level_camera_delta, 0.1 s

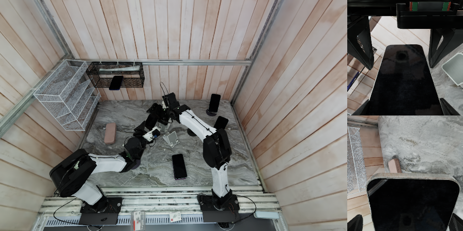R -119 675 557, -72 61 34, 61 78 -11, 93. L -146 690 490, 22 2 98, 61 78 -16, 71. Camera 888, 0 77 64, 100 0 0

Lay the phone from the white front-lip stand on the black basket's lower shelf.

R534484481500497499501 L489483508501498489459
